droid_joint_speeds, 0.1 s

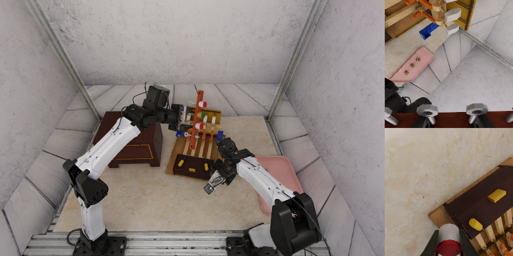R joints 20 78 57 -52 -14 -118, 253 -169 121, 17 31 -94, 61 71 34, 24. L joints -36 112 125 -47 25 -109, 392 -66 353, 36 -78 -51, 69 -14 71, 48. Camera -129 -73 881, 67 1 -74, 0 -100 -1

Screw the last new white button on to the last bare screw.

[-0.25, -0.21, 0.15, 0.15, -0.51, 0.00, 0.78, 0.00, 0.00, 0.00, 0.00, 0.00, 0.00, 0.95]
